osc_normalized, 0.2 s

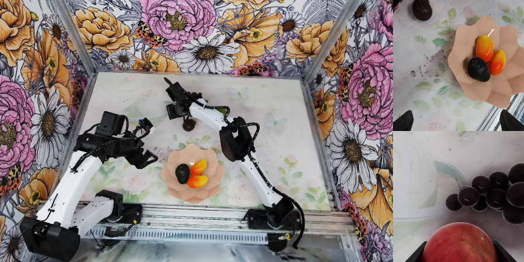R 477 104 36, 46 25 -85, 41 -91 -5, 64. L 184 181 192, 28 -56 -78, -71 -67 23, 92. Camera -193 10 982, 51 0 -86, 4 -100 2

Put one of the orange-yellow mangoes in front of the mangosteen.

[0.000, 0.000, -0.005, 0.005, -0.003, 0.001, -0.77, 0.000, 0.000, 0.000, 0.000, 0.000, 0.000, -0.96]
